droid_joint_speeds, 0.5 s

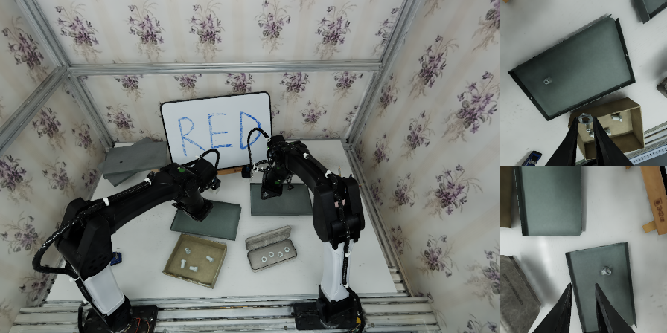R joints 16 115 94 -62 -19 -61, 375 -130 104, 5 36 -93, 98 -18 -2, 28. L joints -38 103 83 -62 -1 -2, 287 87 106, 12 -6 -99, -58 -82 -2, 17. Camera -146 -66 863, 65 -2 -76, -2 -100 0

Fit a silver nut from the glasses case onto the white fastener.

[0.00, 0.00, 0.00, 0.00, 0.00, 0.00, 0.69, 0.27, 0.02, -0.16, 0.25, 0.04, 0.01, 0.88]
